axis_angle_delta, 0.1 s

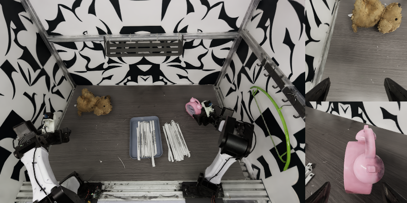R 423 -355 76, 73 53 -43, 57 -82 -3, 78. L 230 412 188, 69 6 -72, 9 -100 1, 83. Camera -144 -61 894, 63 0 -78, 0 -100 -1

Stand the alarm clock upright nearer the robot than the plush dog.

right position: 2.5 1.1 -0.8; rotation: -0.42 -0.21 -0.88 2.2; gripper: 7.7
left position: -0.1 -0.1 -0.1; rotation: -0.11 0.53 -0.84 0.2; gripper: 8.4
